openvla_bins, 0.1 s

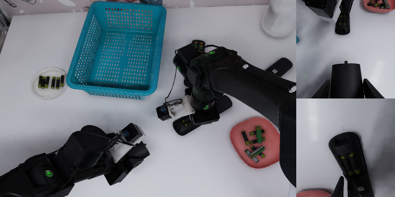R 142 56 733, 6 50 86, -17 -85 50, 5. L -39 139 661, 65 -4 76, 53 73 -42, 50. Camera 724, -3 -47 -88

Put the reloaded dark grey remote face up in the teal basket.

135 127 128 129 144 157 136 128 128 128 128 128 128 140
